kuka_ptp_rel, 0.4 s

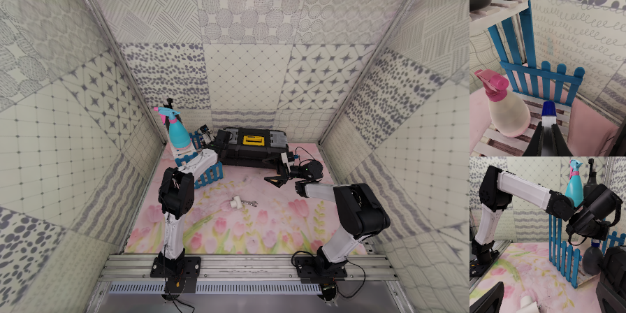R joints 10 103 47 80 -78 24, 336 -82 246, 3 100 8, 100 -3 -2, 93. L joints -23 123 102 -20 -59 -36, 553 231 199, 69 63 -36, 67 -74 0, 8. Camera -46 61 801, 64 0 -77, 0 -100 0

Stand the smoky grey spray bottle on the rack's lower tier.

R: PTP_REL {A1 0.00, A2 0.00, A3 0.00, A4 0.00, A5 0.08, A6 0.00}
R: GRIP(93.8)
L: PTP_REL {A1 0.05, A2 -0.07, A3 0.03, A4 -0.73, A5 0.06, A6 -0.26}
L: GRIP(50.2)
